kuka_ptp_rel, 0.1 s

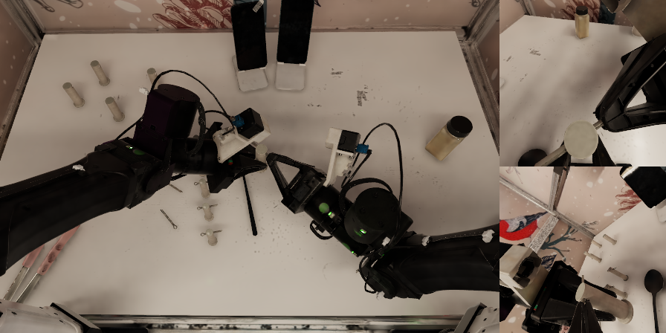R joints 47 96 20 76 3 58, 280 -6 175, 71 71 0, 37 -38 -85, 3. L joints -28 91 48 3 40 29, 299 21 140, 20 -84 -51, -97 -23 0, 19. Camera 9 30 700, 44 1 -90, 1 -100 -1

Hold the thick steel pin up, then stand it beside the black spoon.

R: PTP_REL {A1 -0.04, A2 0.06, A3 0.01, A4 0.32, A5 -0.12, A6 0.02}
R: GRIP(25.2)
L: PTP_REL {A1 0.00, A2 0.00, A3 0.00, A4 -0.07, A5 -0.06, A6 0.00}
L: GRIP(0.0)
